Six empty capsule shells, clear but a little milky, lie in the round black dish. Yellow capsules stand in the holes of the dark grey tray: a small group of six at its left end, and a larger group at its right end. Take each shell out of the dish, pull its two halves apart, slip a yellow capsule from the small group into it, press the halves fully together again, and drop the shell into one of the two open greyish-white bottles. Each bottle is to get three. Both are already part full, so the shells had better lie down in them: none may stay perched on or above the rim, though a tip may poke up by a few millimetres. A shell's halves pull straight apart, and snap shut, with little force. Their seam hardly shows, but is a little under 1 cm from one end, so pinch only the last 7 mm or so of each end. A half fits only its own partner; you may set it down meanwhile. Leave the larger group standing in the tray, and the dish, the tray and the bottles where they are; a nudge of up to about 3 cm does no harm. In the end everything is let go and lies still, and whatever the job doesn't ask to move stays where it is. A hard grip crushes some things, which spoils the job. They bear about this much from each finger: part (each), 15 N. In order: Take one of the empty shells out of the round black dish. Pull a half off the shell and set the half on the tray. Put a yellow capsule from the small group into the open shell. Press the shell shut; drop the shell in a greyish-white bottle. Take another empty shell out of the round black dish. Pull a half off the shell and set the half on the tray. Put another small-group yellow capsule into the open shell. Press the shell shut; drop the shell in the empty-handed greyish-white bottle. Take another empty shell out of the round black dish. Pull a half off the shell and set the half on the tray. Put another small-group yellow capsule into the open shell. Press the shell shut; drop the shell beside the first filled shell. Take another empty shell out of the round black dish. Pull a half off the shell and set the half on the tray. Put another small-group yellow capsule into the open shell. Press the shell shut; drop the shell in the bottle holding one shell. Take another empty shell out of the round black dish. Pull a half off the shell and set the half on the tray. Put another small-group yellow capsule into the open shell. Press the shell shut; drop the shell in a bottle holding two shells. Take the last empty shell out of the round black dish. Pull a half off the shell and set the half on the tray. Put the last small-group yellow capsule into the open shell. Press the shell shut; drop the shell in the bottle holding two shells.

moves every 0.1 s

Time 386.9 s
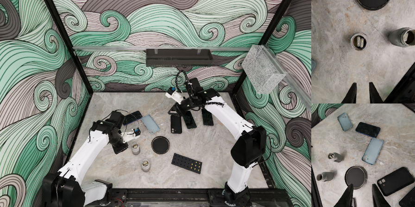C549 R519668377435574519551524583029 L459691338516598513546504411021

L490494507499507497500
L490494508499505497500
L492495507500504497500
L494495505500504497500
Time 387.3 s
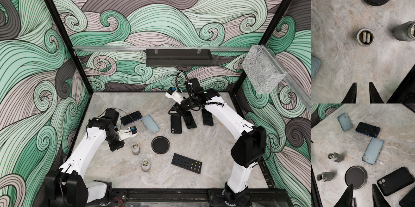C549 R519668377435574519551524583029 L454691340517598513544504410021

L497495503500503497500
L498495504499503497500
L498495504499502497500
L497495505499501497500
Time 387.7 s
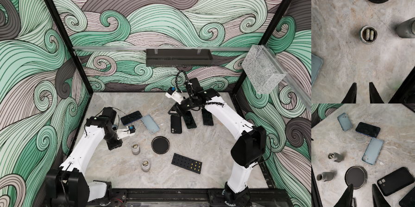C549 R519668377435574519551524583029 L452691341517598512542504410021

L497495504499501497500
L499495503499502497500
L501495501499502497500
L503495500500502497500
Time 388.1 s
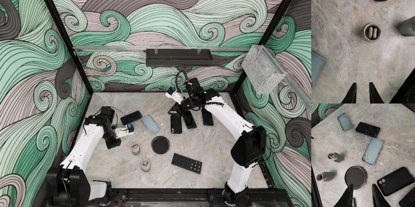C549 R519668377435574519551524583029 L451691343517598512542504409021

L504495499500501497500
L504495500500501497500
L504496500500500496500
L503496500500500497500
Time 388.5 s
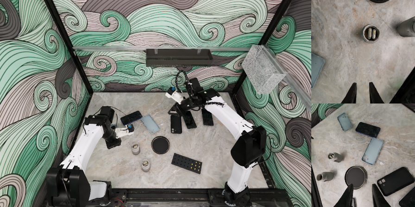C549 R519668377435574519551524583029 L451690342518598512542504409021

L502497500
L502498499
hold
hold
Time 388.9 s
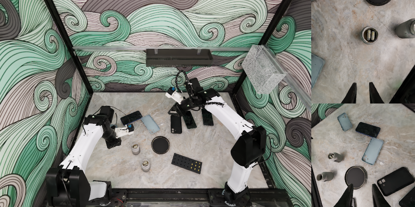C549 R519668377435574519551524583029 L452689342520597512542503409021

hold
hold
hold
hold
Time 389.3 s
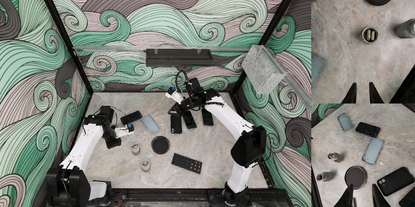C549 R519668377435574519551524583029 L452689342520597512542503409021

hold
hold
hold
hold
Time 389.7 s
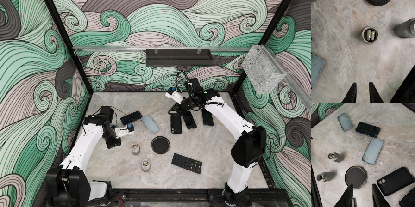C549 R519668377435574519551524583029 L452689342520597512542503409021

hold
hold
hold
hold
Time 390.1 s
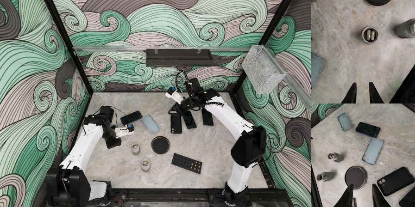C549 R519668377435574519551524583029 L452689342520597512542503409021

done
